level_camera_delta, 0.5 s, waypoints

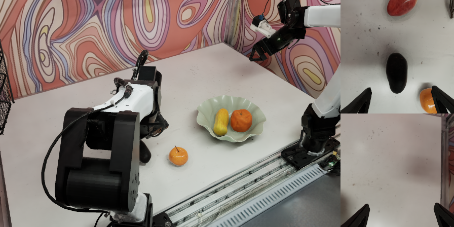R 343 502 954, -35 78 51, 76 -8 65, 94. L -83 558 562, -16 90 41, 81 -12 57, 85. Camera 659, 0 64 77, 100 -1 0

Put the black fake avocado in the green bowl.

R507490514504506499501 L500500500500500500499
